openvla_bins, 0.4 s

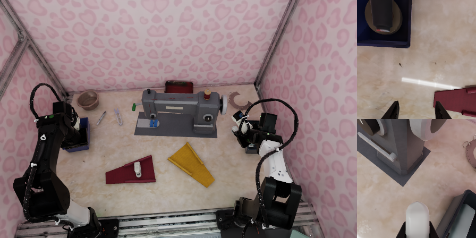R 269 61 981, -32 -9 94, 82 -53 23, 20. L -418 108 931, -4 40 92, 97 -21 13, 40. Camera 998, 0 -56 -83

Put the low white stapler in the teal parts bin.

166 108 145 114 151 170 0 128 128 128 128 128 128 110
